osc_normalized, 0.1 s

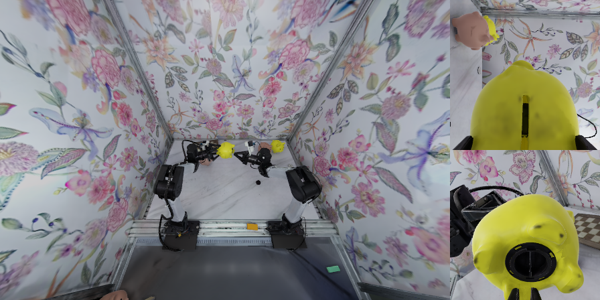R 390 -18 227, 36 93 -1, 81 -31 -50, 9. L 421 95 233, 38 -92 -1, 3 0 100, 75. Camera -133 55 885, 65 0 -76, 0 -100 0

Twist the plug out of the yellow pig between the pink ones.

[0.002, 0.002, 0.003, -0.006, -0.006, -0.001, 0.83, 0.000, 0.000, 0.000, 0.000, 0.000, 0.000, 0.24]
